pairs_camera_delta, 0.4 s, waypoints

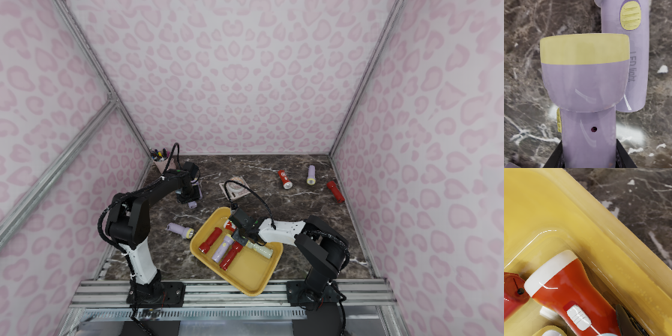R -60 296 881, -35 33 88, 52 -71 47, 46. L -301 162 951, -8 51 86, 95 -23 22, 37. Camera 898, 0 -63 -77

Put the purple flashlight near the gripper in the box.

R: position x=+13 y=-65 z=-67 rotation rx=+0.6 ry=+2.3 rz=+2.9 grip=+16 | L: position x=+34 y=-12 z=-78 rotation rx=+0.8 ry=+25.4 rz=+29.3 grip=-37
